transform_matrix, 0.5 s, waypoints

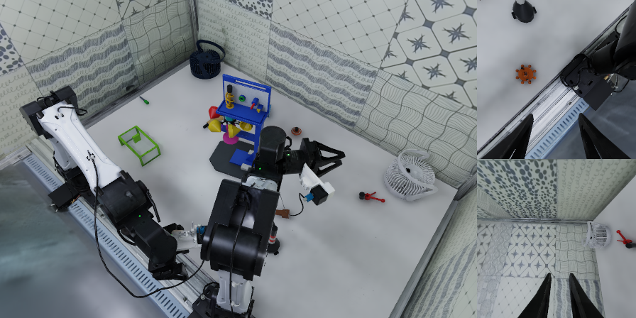R 409 -286 240, 74 -68 -2, -2 1 -100, 23. L 13 -144 100, 20 -39 -90, -67 -72 16, 64. Camera -112 -423 856, 46 40 -79, 66 -75 0
right matrix: -0.676 -0.022 0.736 0.409 -0.736 0.007 -0.676 -0.286 0.010 -1.000 -0.021 0.240; gripper: 0.023
left matrix: 0.710 -0.675 0.202 0.013 -0.576 -0.721 -0.386 -0.144 0.406 0.158 -0.900 0.100; gripper: 0.064

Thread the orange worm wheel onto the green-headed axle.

right matrix: -0.690 -0.004 0.724 0.420 -0.723 0.018 -0.690 -0.289 -0.010 -1.000 -0.015 0.241
left matrix: 0.670 -0.706 0.229 0.061 -0.662 -0.708 -0.247 -0.145 0.336 0.015 -0.942 0.068
